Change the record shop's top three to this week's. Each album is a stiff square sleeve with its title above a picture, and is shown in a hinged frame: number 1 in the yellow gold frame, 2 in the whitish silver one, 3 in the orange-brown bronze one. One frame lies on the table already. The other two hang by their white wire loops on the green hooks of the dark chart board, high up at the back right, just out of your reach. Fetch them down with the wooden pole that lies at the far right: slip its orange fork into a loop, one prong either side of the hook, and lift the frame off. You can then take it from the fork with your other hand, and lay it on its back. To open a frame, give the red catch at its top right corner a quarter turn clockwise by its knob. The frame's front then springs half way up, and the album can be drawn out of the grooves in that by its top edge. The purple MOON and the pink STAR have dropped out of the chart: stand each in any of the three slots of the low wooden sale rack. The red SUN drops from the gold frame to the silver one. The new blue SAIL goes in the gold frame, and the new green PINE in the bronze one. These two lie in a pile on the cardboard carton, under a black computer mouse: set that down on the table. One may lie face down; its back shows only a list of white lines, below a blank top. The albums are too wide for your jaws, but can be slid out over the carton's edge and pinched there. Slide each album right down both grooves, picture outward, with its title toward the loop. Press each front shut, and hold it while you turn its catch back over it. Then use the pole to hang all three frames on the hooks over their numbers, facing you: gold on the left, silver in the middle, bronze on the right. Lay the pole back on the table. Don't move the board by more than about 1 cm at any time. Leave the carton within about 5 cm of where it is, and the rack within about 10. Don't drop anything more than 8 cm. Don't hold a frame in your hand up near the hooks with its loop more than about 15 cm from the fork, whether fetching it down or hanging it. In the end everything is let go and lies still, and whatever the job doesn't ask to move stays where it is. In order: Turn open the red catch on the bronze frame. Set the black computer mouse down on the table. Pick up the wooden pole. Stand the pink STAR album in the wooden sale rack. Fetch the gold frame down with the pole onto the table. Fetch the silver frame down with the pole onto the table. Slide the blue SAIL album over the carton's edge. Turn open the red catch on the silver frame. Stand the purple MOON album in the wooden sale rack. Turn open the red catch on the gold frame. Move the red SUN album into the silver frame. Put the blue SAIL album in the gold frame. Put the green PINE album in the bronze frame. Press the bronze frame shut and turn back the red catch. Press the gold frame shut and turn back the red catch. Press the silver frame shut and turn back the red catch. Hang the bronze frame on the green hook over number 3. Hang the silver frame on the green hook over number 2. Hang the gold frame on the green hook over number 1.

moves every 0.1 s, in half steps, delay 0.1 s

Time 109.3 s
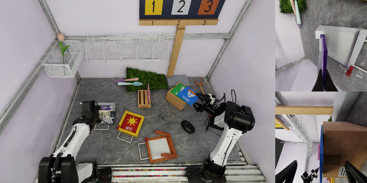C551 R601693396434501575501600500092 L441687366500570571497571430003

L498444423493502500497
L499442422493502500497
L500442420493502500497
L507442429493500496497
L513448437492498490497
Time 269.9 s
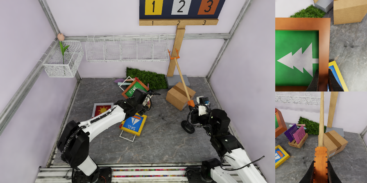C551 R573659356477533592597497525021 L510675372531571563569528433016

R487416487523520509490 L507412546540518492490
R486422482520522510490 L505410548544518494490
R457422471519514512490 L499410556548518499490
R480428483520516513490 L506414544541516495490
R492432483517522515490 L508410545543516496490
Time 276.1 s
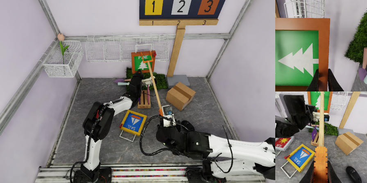C551 R531649338486535593598492518021 L505655422511502599498600498016

R466472528501508506490
R469476528501508506490
R470478526501508506490
R473478525501508506490
R478480520501506506490
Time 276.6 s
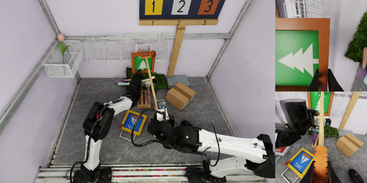C551 R525646343490535593599492514021 L505655422511502599498600498016

R485480517501504506490
R487480513503504507490
R489476510502504508490
R490474505502502508490
R492472502504502509490
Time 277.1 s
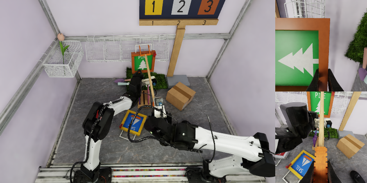C551 R523644345491534593599493513021 L505654422511502599498600498016

R496476500502500508490
R496480500503500507490
R497480501503502507490
R497480501502502508490
R498480503502502508490
R498480503503502507490
R496480502503502507490
R497482501503502507490
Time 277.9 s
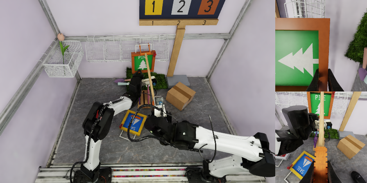C551 R522642345490534594599495512021 L505654422511502599498600498016

R499488502
R499490502
R499490502
R499492502 L500504500
R501494503 L500504500
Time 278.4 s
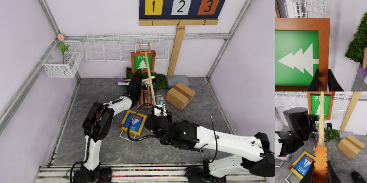C551 R522641345490534594599495513021 L505654422511502599498600498016

R501494503 L503504499
R501496503 L503504499
R501496503 L502504501
R501496503 L502504501
R501496503 L503504499
R499496502 L503504499
R501496503
R502496501
R502496501
R502496501
R502496501 L502504501500500500540
R502496501 L502504501500500500540
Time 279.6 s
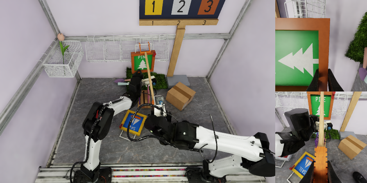C551 R522641345489533594599497512021 L505654422510502599498600498020

L502504501499500502540
R501506498 L500506500499500502527
R499510497496496495490 L499506502499500502520
R499510497496496495490 L499506502499500502508
R499510497496496495490 L499506502
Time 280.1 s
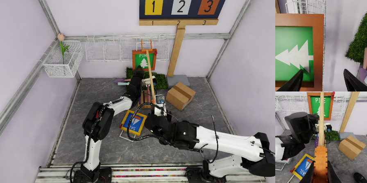C551 R522639345490531595599499511021 L505654421511501599498600499078

R499510497496496495490 L499506502
R499508497496496495490 L499504502
R497500498497496498490 L495506471
R493488500499496502490 L492504441
R492480502500498504490 L490496428
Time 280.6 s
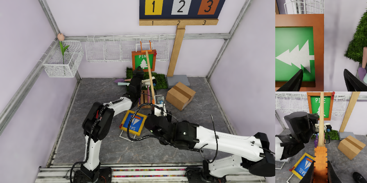C551 R522640345490532594599497512021 L505657420511503599497600497079

R492482502 L488468424504498490500
R494490501 L480456426503496483500
L469474448495492471500
R497504501 L464492471485490460500
R516494501502500501490 L462510488476488455500
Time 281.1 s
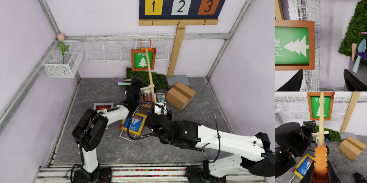C551 R521637345489532594599499512021 L503656405513506599501600494079

R535486500504502500490 L461528495467488454500
R556476501506502501490 L457536494466484453500
R571470499508502503490 L454536495464482452500
R574466501510504504490 L455532493466482453500
R569468503511502502490 L457526494467480451500
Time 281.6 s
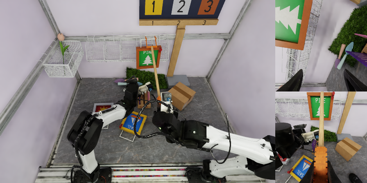C551 R530634345491530595599499510021 L498661404510520598528594478079

R564472507510502499490 L457520494469478451500
R561474507510502499490 L460516496469476451500
R560474509509500501490 L463510496472474450500
R557474510509498501490 L464508494472474450500
R556474511509498501490 L462510493474472451500
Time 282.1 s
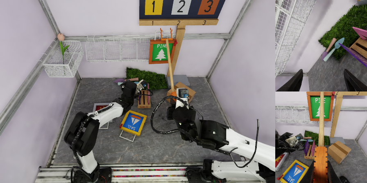C551 R545628347495524597600498505021 L491667403504536593554577467079

R551472513509496501490 L460510492473470453500
R547472515509494501490 L460510492475468454500
R546472517509492501490 L463510491475468454500
R545472518511492502490 L463512491475466456500
R541472518511490502490 L461514490474464458500
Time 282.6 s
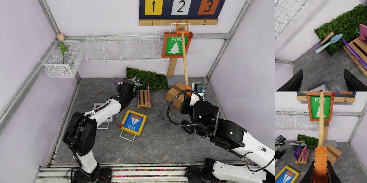C551 R560622351501520598600497500021 L485671402500550587578555469079

R537470520512488503490 L463516491474462458500
R533466523512486503490 L462522488473460460500
R534464526514486504490 L462530488472458462500
R530460528516484505490 L462538488471458463500
R527452529518482504490 L462544488472456466500
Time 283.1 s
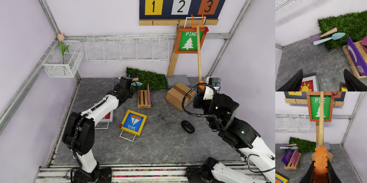C551 R575619356507518598600495494021 L480671401496560580594530482079

R524444529520480505490 L462544488471456468500
R522436530523480505490 L462542488472454469500
R522426533526478507490 L462538488472454469500
R521418534529478506490 L462538486474452470500
R522414537530478505490 L460538485473452471500
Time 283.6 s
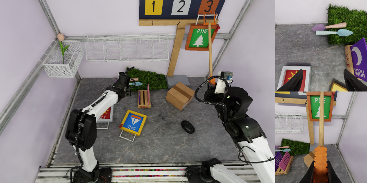C551 R589618362511519598599495490021 L474677401491572569600508504079

R519410538532478501490 L461540483474450474500
R518408539533478499490 L461538483474450474500
R517408541534478498490 L460538480474448477500
R517406541534478498490 L459538479474448477500
R511406540535480496490 L459538479475446480500
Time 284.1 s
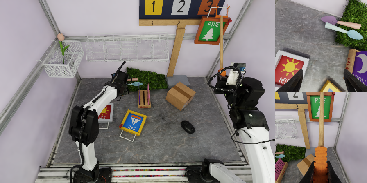C551 R602613371512517598599498488021 L469681401487581558595493532079

R506406539534480495490 L460538477475446480500
R500406538532480494490 L460538477474444481500
R497406538532480494490 L459536475474444484500
R491412537530482493490 L457536474474444484500
R485416535529482495490 L458536469473444486500
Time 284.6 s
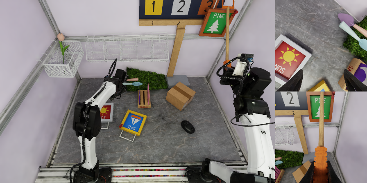C551 R609608380510513599599499490021 L463685401483587545579484560079

R481420535528484494490 L458536469474444489500
R482422536526484492490 L460536470474442489500
R482428522525486494490 L459536468473442490500
R479434508525486494490 L458536465472442492500
R476438497525486494490 L458534465473442495500
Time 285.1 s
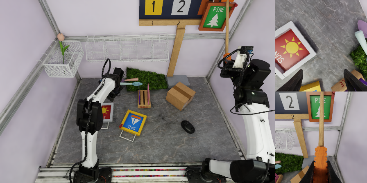C551 R610605388508511599600499492021 L458690400480593532553483583079

R476438497525486494490 L458534462473442495500
R477438495525486494490 L459534460472440497500
R477438495525488494490 L458534458471440498500
R480440495525488494490 L459540460472444499500
R484446495522492495490 L460544459473452502500
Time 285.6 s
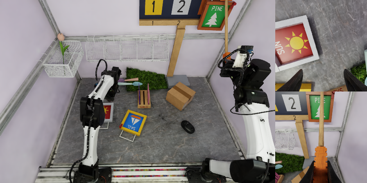C551 R609604388506510599600499494021 L452694401478596519522486597079

R487446494522492495490 L467536458475464503500
R487446494520494494490 L473532467479476503500
R487448494520494494490 L477528472482484503500
R487452494519494493490 L478528475483488504500
R490474496510496495490 L477530476482490506500
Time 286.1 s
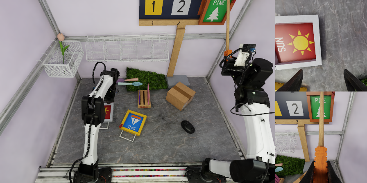C551 R608598388503502600600498497021 L449699400477597510506491599079

R503508499 L479532477482492506500
R514532504488508504490 L478534479483492504500
R516540508485508505490 L478530482485492505500
R516540508485508505490 L478524482486492503500
R515540507485508505490 L480522478485494505500
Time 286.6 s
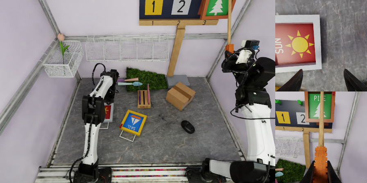C551 R606592386499494600600495501021 L448702400477597509503492600079

R512536507487506506490 L484518476485494505500
R509528508491504504490 L484516476485496505500
R506518506493502503490 L484516476485496505500
R501510506 L485516474485496505500
R500504504 L485514474485496505500
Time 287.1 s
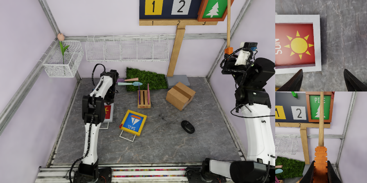C551 R607597387503501600600497497021 L448704400477597507502493600079

R500500504 L488506478488498504500
R500500504 L491498485493498503500
L495494492
L497496498
L497496501
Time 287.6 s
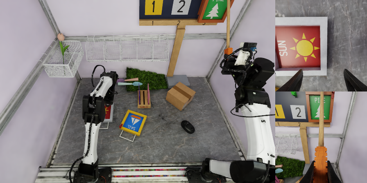C551 R607597387503502600600497497021 L446706397476597501500499600079

R498494499 L499496502
R498494499 L499496502
R498494499 L501496503
R498494499 L501496503
R498494499 L501496503
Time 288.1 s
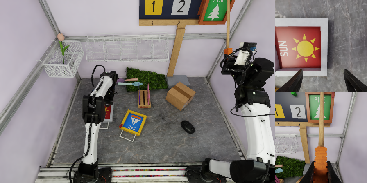C551 R607598387503502600600498497021 L446706397475597501500499600079

R498494499
R498494499
R499494497
R499494497
R499496497
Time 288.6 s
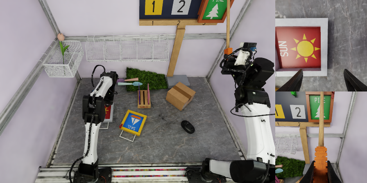C551 R607597387503502600600498497021 L446706397475597501500499600079

R499496497
hold
hold
hold
hold
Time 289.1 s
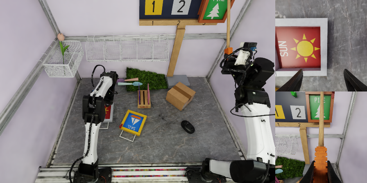C551 R607597387503501600600497497021 L446705397475597501500499600079

hold
hold
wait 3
R497496508 L496510502500500500463
R497494517501498498490 L491524504500500500463
R494490525 L486534503500498500480
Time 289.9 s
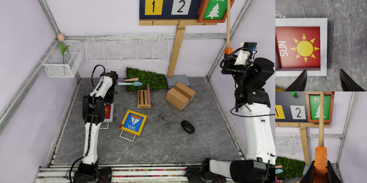C551 R607597387503501600600497497021 L446705398475597502500498600053

R494486532503496499490 L484544499
R493486534 L484546495
R495488530 L488544497
R495488523 L492536497
R497490517501498498490 L494530499
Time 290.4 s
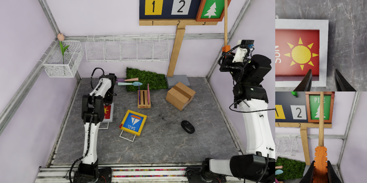C551 R607597391501501600600498499021 L443711398475597502498498600043

R499492513 L495530497
R499494513 L494534491494502501500
R500498514500498500490 L494530491494502501500
R498504518 L494526491494502501500
R500506519497498501490 L496524491494502501500
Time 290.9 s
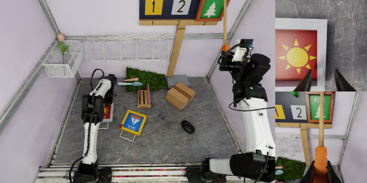C551 R606597393501502600600498499021 L443713399475597504498496600043

R501504517 L496522491493504500500
R500502514 L496522488492504502500
R500498512 L496522488492502502500
R499496509 L496522488493502500500
R499496509 L496518491494502501500
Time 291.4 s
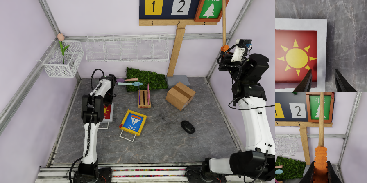C551 R607598394501503600600498499021 L443714398475597503499496600043

R499496509 L499516494
R497496508 L500510500
R497498505 L500506500
L501504498
hold
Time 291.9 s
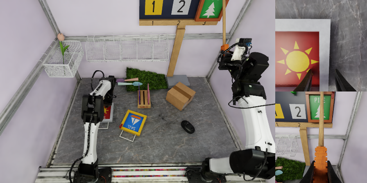C551 R607598395500502600600498500021 L442716398475597501499498600043

hold
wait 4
R502508504
R505512508497500501490
R504518512494500501490
R505522515
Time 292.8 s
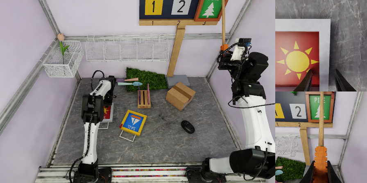C551 R606598395500502600600498500021 L442716398475597501499498600043

R506522513494502501490
R507520511
R506522509494502501490
R506524506494500501490
R503528502494500501490
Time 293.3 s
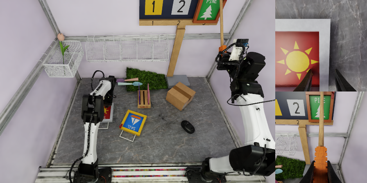C551 R607601398500505600600498500021 L442716398475597502500498600043

R502530497493502500490
R503534495492502502490
R503536492492502502490
R500534488492500502490
R501532484493500500490
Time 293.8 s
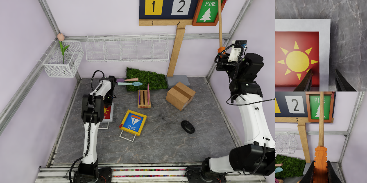C551 R607604398500507600600499500021 L442716398475597502500498600043

R501530484493500500490
R501528487493502500490
R503526492493502500490
R503526492493502500490
R503526492493500500490
R501526491493500500490
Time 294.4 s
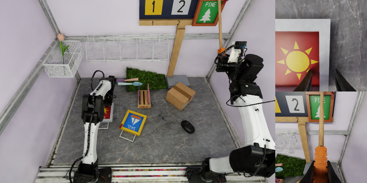C551 R607604397500507600600499500021 L442716398475597502500498600043

R503524492493502500490
R503518495
R504514498
R503512499
R500512500
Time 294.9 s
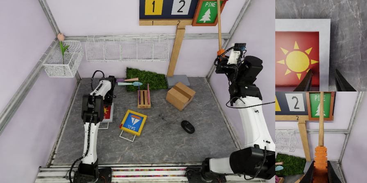C551 R607606396500508600600499500021 L442716398475597502500498600043

R500510500
R500508500
R501504498
hold
hold
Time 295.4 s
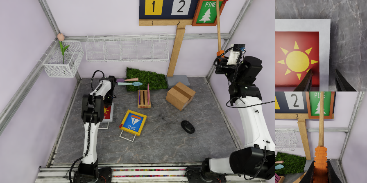C551 R607607396500510599600499500021 L442716398475597502500498600043

hold
hold
L500500500500500500460
L502500501500500500460
L501500510503500499479
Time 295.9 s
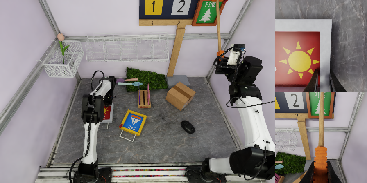C551 R607607396500510599600499500021 L442716396474597500500500600018

L502500508503500499485
L502500508503500499485
L502500508503500499485
R498506485 L510470504
R497514467 L517442499
R497512470499500502490 L515440498
R496510465 L517424487
